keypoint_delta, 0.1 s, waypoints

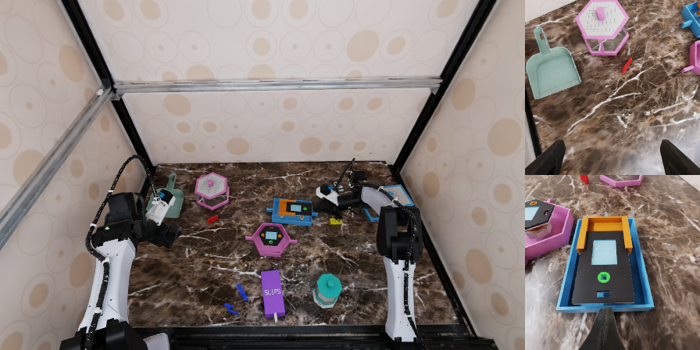R 207 862 604, -85 51 10, 12 0 99, 0. L -298 708 435, 22 77 60, 91 7 -42, 86. Camera 907, -1 74 67, 100 1 0

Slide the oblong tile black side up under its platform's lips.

R488498502500502498500503498 L500500501501499499502499500
